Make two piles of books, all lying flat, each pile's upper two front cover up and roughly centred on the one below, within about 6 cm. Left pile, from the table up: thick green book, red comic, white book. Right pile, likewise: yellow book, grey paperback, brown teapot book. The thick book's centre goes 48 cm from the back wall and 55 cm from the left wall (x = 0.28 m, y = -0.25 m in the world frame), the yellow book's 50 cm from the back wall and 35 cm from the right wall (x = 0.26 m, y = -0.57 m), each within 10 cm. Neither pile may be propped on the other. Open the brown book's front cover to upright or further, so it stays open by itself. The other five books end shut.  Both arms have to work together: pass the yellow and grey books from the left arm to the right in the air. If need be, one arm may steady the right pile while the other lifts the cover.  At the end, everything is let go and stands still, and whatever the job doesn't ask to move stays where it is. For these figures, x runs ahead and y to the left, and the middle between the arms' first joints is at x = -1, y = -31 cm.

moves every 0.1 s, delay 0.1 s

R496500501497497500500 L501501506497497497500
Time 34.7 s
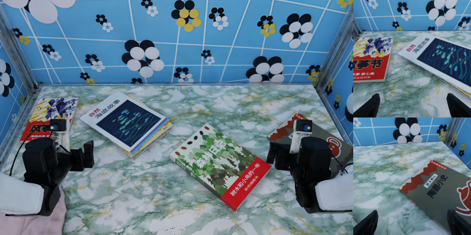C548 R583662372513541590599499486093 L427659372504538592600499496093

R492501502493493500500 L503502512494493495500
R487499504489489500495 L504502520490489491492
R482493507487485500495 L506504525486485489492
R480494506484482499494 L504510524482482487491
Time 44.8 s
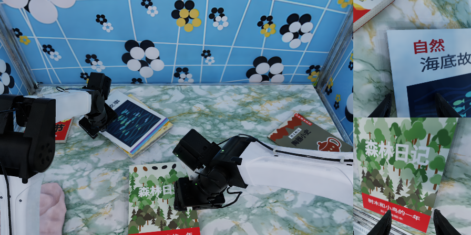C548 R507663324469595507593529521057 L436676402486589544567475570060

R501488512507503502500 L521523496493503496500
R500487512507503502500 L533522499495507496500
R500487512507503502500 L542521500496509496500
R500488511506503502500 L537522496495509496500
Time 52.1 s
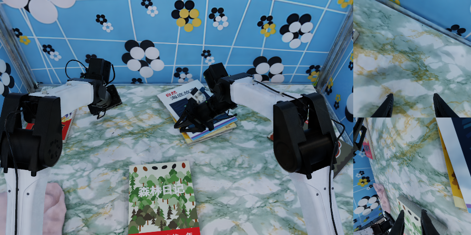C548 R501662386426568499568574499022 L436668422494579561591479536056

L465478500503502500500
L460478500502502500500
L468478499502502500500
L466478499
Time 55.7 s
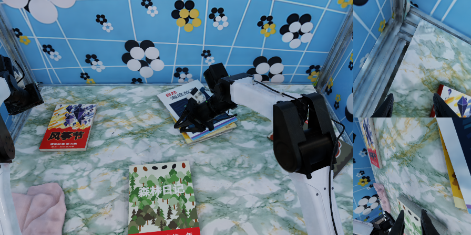C548 R501662387426568499568574499022 L374668421493582557590480539056

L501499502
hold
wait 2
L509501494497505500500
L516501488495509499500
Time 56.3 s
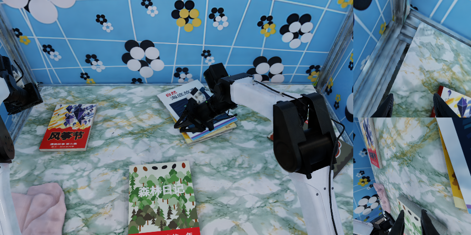C548 R501662387426568499568574499022 L374667422493581558590480538056

L528502478492516499500
L536502471490520498500
L531496472492517498500
L530483477495516499500
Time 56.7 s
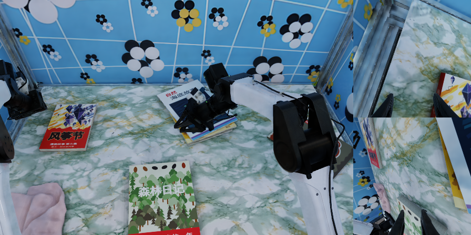C548 R502662387426568499568574499022 L380674415503587550595481527056

L529476481497515499500
L529476482497514499500
L527480482497513499500
L522484484497510499500
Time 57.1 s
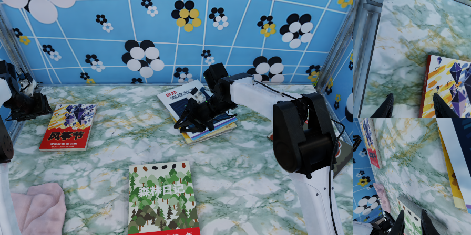C548 R502662387426568499568574499022 L385672413509588547597481516056

L519486484497508499500
L517485485497507499500
L518484485497507499500
L518482486498507499500
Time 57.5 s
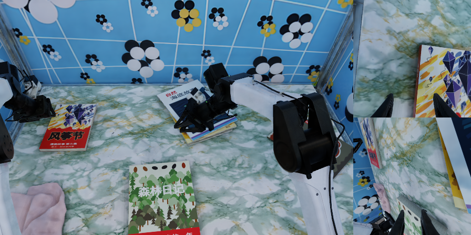C548 R502662387426568499568574499022 L388672410513589543598481509056

L518482486498507499500
L518482486498507499500
L515482488499505499500
L513483489499504499500
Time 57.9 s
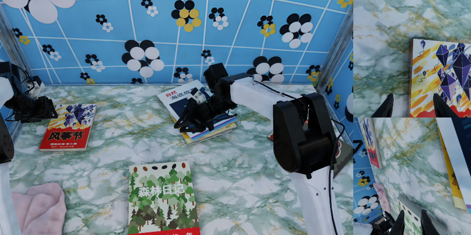C548 R502662387426568499568574499022 L391672408516590541598481504056

L511483491499503499500
L510483492
L510483493
L509482494
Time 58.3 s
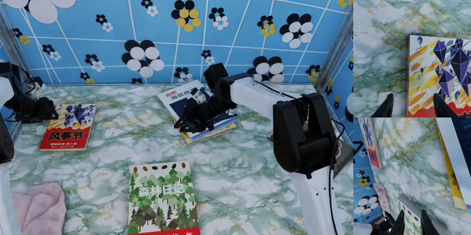C548 R502662387426568499568574499022 L392672407517590540598480503056

L508484495
L506489496
L503498497
L501505497
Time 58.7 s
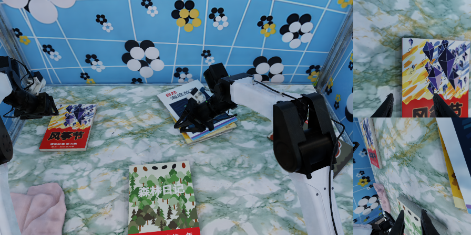C548 R502662387426568499568574499022 L394666407517589542598480502056

L500507498
L499505499
L499504500
L499504500
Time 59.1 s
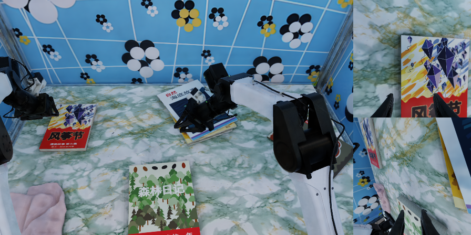C548 R502662387426568499568574499022 L394667406518590540598480502056

L499504500
L499504501
L499503501
L499503501
L499503501
L499503501
L499503501
L499502501
L499502501
L499502501
L499502501
L499502501
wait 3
L500498501
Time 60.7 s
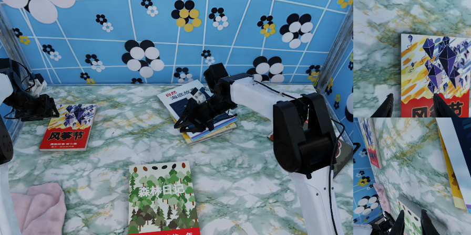C548 R502662387426568499568574499022 L394668406518590540598480502056

L500498501
L501509502
L501519502501502500500
L501526501
L501532498
L500536490494501500500
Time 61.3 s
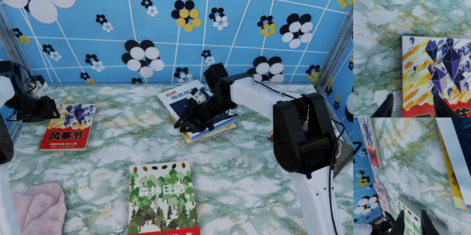C548 R502662387426568499568574499022 L394673407518590541598480501056

L499537483490500501500
L504527483491500500500
L508522484491500500500
L517522482491501498500
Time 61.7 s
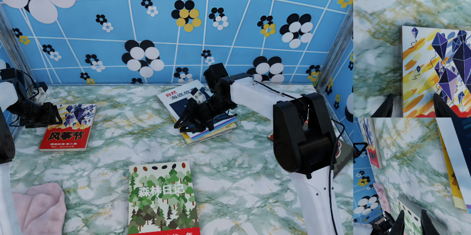C548 R502662387426568499568574499022 L394677406519590539598479501056

L525523480490502497500
L538523478487504496500
L550523476485505495500
L559521473482506496500
L561520470480506497500
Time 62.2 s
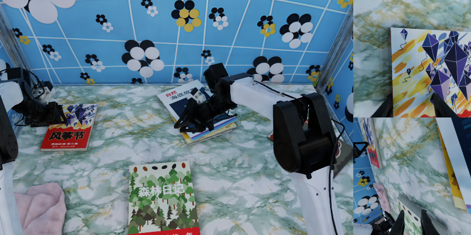C548 R502662387426568499568574499022 L401677408520590539598479498056

L563519467478505497500
L564519464477505497500
L562518464477504497500
L557517465477503498500
